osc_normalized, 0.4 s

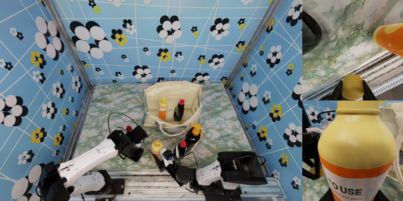R 144 33 146, 76 65 -6, 65 -76 2, 45. L 131 142 120, 7 -17 -98, -47 -88 11, 30. Camera -112 63 898, 62 0 -79, 0 -100 0

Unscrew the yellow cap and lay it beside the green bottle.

[0.033, -0.014, -0.103, -0.043, 0.004, -0.026, 1.00, 0.000, 0.007, -0.253, 0.053, 0.033, -0.017, 1.00]
